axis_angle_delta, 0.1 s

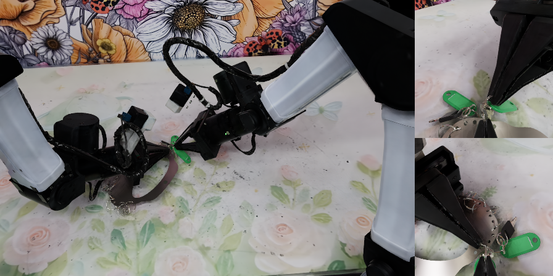R 317 2 44, 18 81 -56, 94 -31 -16, 2. L 311 42 30, 47 -82 -33, -86 -51 4, 2. Camera -137 -39 512, 71 -3 -71, -6 -100 -2

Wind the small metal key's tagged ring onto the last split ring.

right position: 0.2 -0.2 0.0; rotation: -0.27 -0.35 -0.90 1.5; gripper: 0.0
left position: -0.2 -0.5 0.3; rotation: -0.12 0.15 -0.98 1.7; gripper: 0.0
